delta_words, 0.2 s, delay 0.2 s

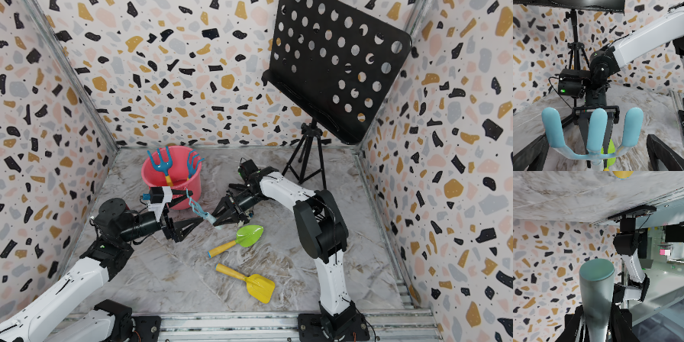R -119 715 402, -84 30 -46, 47 -3 -88, 22. L -165 602 377, 90 2 44, 44 -2 -90, 91. Camera 881, 1 76 64, 100 -1 0

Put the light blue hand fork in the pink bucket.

R right 0 close 22 L right 2 up 12 away 4 tipaway 1 ccw 1 tipright 1 open 1
